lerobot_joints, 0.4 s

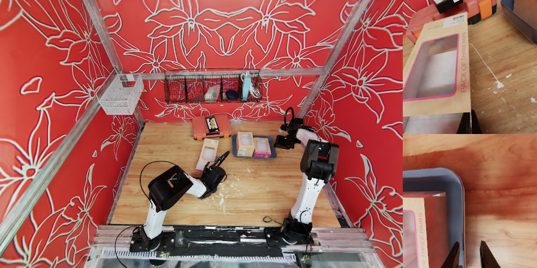R joints -17 124 96 -45 -15 -4, 470 -403 47, 35 18 -92, -14 -96 -25, 26. L joints -53 116 49 31 -40 -6, 357 10 32, 88 -10 -46, -25 -93 -28, 1. Camera -135 55 868, 67 1 -74, -3 -100 -4
{"right_j1.pos": -16.6, "right_j2.pos": 124.1, "right_j3.pos": 95.9, "right_j4.pos": -45.4, "right_j5.pos": -15.0, "right_j6.pos": -4.1, "right_grip.pos": 27, "left_j1.pos": -53.1, "left_j2.pos": 116.2, "left_j3.pos": 49.1, "left_j4.pos": 31.1, "left_j5.pos": -40.3, "left_j6.pos": -5.9, "left_grip.pos": 1}

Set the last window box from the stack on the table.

{"right_j1.pos": -15.5, "right_j2.pos": 125.7, "right_j3.pos": 95.8, "right_j4.pos": -43.6, "right_j5.pos": -14.5, "right_j6.pos": -3.0, "right_grip.pos": 26, "left_j1.pos": -53.1, "left_j2.pos": 116.2, "left_j3.pos": 49.1, "left_j4.pos": 31.1, "left_j5.pos": -40.3, "left_j6.pos": -5.9, "left_grip.pos": 0}
